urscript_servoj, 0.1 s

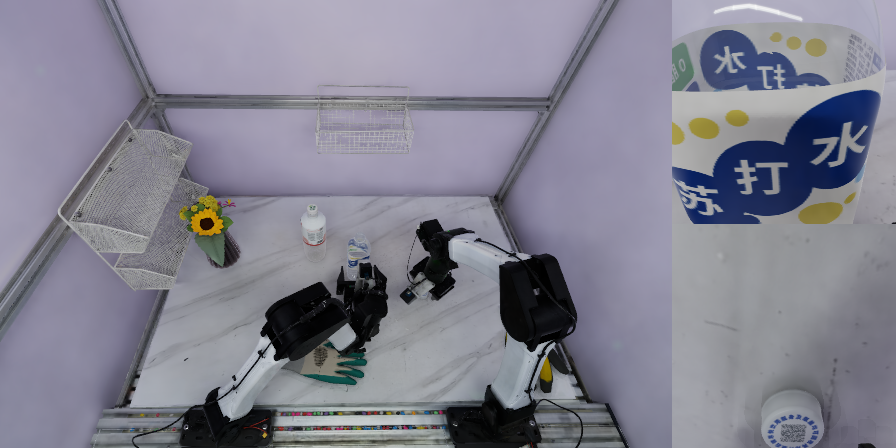R joints 15 110 73 -51 0 -112, 339 -212 36, 3 1 -100, 80 60 3, 58. L joints -56 134 58 65 -59 -8, 385 -14 66, 99 6 -10, 5 -100 -3, 93. Camera -114 67 882, 64 -2 -77, -1 -100 1
servoj([0.2639, 1.9135, 1.2822, -0.8979, 0.0066, -1.9552]) # right
rq_move(99) # right
servoj([-0.9724, 2.3396, 1.0149, 1.1271, -1.0294, -0.1355]) # left
rq_move(2) # left

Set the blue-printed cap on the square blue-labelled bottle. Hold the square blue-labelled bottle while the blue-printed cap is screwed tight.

servoj([0.2678, 1.9481, 1.2662, -0.8622, 0.0063, -1.9510]) # right
rq_move(97) # right
servoj([-0.9379, 2.3553, 1.0455, 1.1397, -0.9857, -0.1265]) # left
rq_move(0) # left
